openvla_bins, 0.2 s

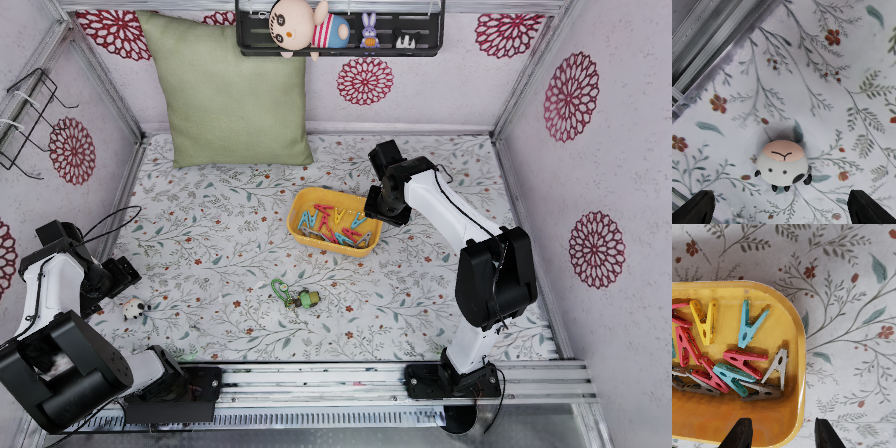R 110 -19 897, -10 28 95, 95 31 1, 35. L -500 157 830, -15 40 91, 70 -60 38, 80. Camera 890, 1 -51 -86

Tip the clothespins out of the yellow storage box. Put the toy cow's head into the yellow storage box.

128 128 128 128 128 128 98 129 128 128 129 128 129 233
